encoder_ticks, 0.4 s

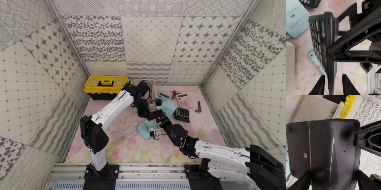R joints 56 71 28 34 32 -111, 278 -50 200, 90 40 -16, -5 46 88, 78. L joints -36 108 108 -79 25 46, 277 22 202, -13 -45 -88, -98 -6 17, 31. Camera -44 60 799, 63 0 -77, 0 -100 0
2691,2860,2362,2434,2409,780,78,1643,3279,3272,1150,2332,2573,31

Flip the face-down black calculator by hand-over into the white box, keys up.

2690,2860,2363,2434,2406,779,58,1643,3289,3279,1156,2338,2575,0
